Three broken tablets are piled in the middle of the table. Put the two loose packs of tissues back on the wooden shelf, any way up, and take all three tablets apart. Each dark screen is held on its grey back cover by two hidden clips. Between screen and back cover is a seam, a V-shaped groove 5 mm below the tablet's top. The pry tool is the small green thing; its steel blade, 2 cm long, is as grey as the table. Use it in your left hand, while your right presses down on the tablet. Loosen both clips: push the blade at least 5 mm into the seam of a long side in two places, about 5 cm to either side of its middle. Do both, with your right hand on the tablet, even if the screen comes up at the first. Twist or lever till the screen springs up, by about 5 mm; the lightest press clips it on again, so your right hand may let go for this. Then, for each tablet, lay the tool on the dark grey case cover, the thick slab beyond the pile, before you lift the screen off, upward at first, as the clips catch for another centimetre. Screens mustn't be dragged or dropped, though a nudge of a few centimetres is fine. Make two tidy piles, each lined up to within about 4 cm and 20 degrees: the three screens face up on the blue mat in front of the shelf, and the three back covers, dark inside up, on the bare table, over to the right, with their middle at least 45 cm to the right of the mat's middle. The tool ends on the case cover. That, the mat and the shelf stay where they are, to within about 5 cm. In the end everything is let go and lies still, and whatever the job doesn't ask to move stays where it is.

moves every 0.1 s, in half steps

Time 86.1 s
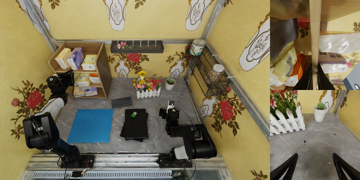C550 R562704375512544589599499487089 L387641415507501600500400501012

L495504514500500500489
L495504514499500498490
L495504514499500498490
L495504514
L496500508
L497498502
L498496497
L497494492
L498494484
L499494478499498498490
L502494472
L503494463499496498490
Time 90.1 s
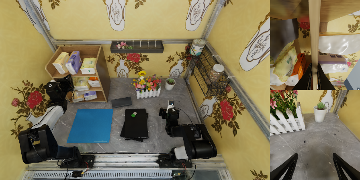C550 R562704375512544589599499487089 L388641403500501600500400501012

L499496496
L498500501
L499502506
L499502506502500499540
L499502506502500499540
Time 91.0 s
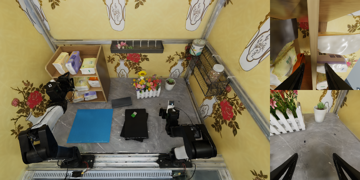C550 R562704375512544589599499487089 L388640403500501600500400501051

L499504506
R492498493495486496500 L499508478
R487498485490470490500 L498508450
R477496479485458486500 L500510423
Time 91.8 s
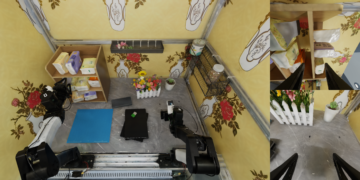C550 R560702371493552585598490515089 L390639387502498600503400498051

R459506471477440485500 L572560467482530536500
R458506466477440485500 L584562476481534541500
R460508462477440485500 L594562476480538544500
R459506461477440485500 L595560475483538547500
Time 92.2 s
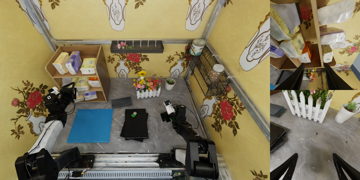C550 R557702369478560577592485537089 L400645384514505599518402503051

R460504460478440487500 L593560474483538547500
R462504458478440487500 L590564474483538547500
R462506456476440488500 L589566472483536547500
R463512453473440487500 L588566471484536549500
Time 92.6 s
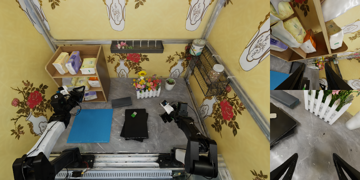C550 R553700366466568565578481560089 L414652382529516594540408503051

R463510450475440489500 L586562469485536548500
R465508449475442489500 L580562471487534549500
R465506446473442490500 L579558472487534549500
R465506446473442490500 L575554474487532549500
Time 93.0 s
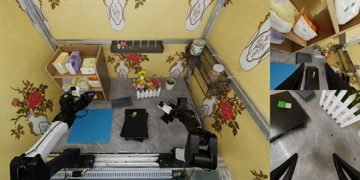C550 R550700362458578546556482581089 L431661377544531584560420497051

R466504443473442490500 L572550480487530549500
R462504441473442490500 L569552479488530551500
R462502441471442491500 L566554479488530551500
R466502440471444491500 L565556477488530551500
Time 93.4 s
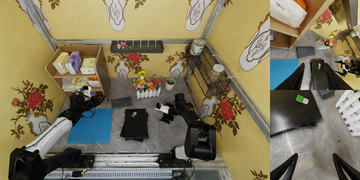C550 R546700359454584528531486594089 L444667374551545574575435488051

R471502440470444490500 L565554477488530551500
R474502437471446487500 L565552477488530551500
R476500436469446485500 L563552478489530550500
R483500443475460489500 L561554478489530550500
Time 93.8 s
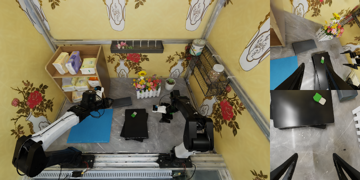C550 R543699356456589510506492599089 L458674371551559562584451477051

R492502452478474494500 L559556476488530551500
R496502458482486499500 L558554475488530551500
R497500465483492500500 L558552475489530553500
R496498471486494501500 L555552474489530553500
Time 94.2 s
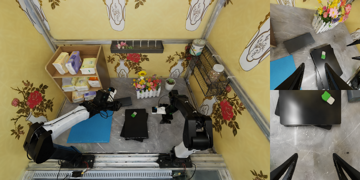C550 R543700354458590504499495600089 L471681369547573550588469464051

R495498474487496502500 L554554473489530553500
R495500476488496501500 L552556472489530553500
R496500481490498503500 L549556469487530554500
R495500486494498502500 L546558471487532554500
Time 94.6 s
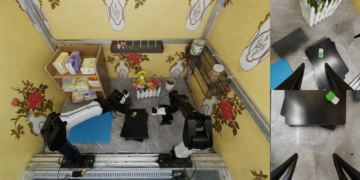C550 R542700351458591500498499600089 L482687367539582542586484452051

R497498492 L540562473486532555500
R496498498 L513548478489522543500
L503552480491512532500
L496550481494506522500
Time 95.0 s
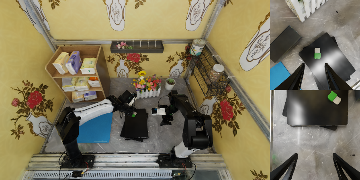C550 R542700350457590498497501600089 L491695365529590534581496441051

L505550489496504515500
L505538489497502512500
L505534494499502508500
L502530496499500508500
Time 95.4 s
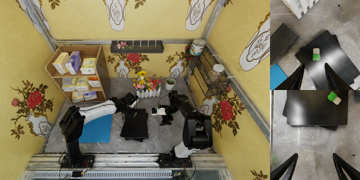C550 R542700350457590498497501600089 L493699364527591533580498440051

L503534498499500508500
L501536494497500510500
L500534493496500508500
L500530493496500508500
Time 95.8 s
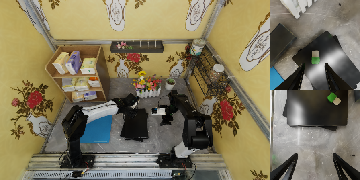C550 R542700350457590498497501600089 L494702365527591533580498440051

L500530493498500507500
L498532491496500508500
L495526489496500508500
L492524489497498510500
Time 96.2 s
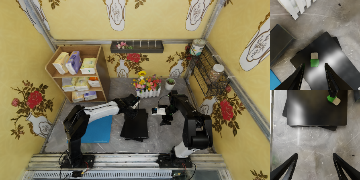C550 R542700350457590498497501600089 L496704365528590533580498440051

L491520487497498510500
L488520487495498511500
L486522488494500509500
L486522488494500509500
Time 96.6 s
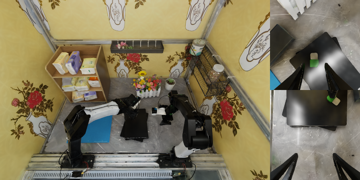C550 R542700351457590498497500600089 L496704365527590534580498440051

L486520488494500509500
L486516488496500508500
L488512491498500507500
L492508493
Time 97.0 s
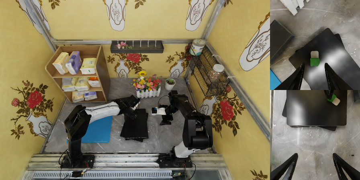C550 R542700351457590499497500600089 L495706364524592532580500440051

L496502498
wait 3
L503508498499498498500
L505518496
L506522495
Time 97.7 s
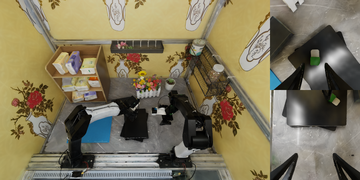C550 R542700351457590499497500600089 L494708363523592531580500440051

L509522498
L510516503
L510510507
L510510507
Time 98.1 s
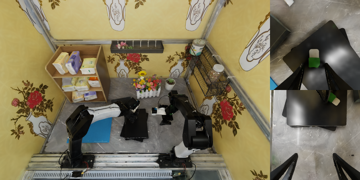C550 R542700351457590499497500600089 L494712362522593531580500440051

L509512506
L509512506
L506510505
L505510504
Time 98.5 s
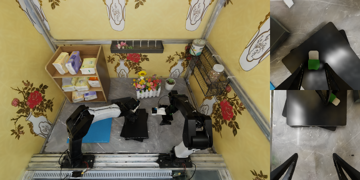C550 R542700351457590499497500600089 L495712363524592532580500441051

L504510502
L503510500
L503510500
L503510500
